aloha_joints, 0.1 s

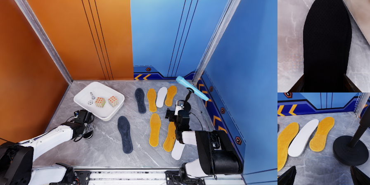R joints 1 89 21 43 5 3, 381 -313 81, 91 -8 -41, -9 -100 -1, 92. L joints -14 79 34 -23 -22 -40, 275 297 33, 42 29 -86, 52 -85 -3, 64. Camera -61 -64 788, 65 0 -76, 0 -100 -1
[-0.248, 1.385, 0.587, -0.397, -0.389, -0.706, 0.70, 0.015, 1.560, 0.371, 0.750, 0.090, 0.055, 1.00]

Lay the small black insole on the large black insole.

[-0.256, 1.389, 0.586, -0.374, -0.376, -0.712, 0.25, 0.015, 1.560, 0.371, 0.750, 0.090, 0.055, 1.00]
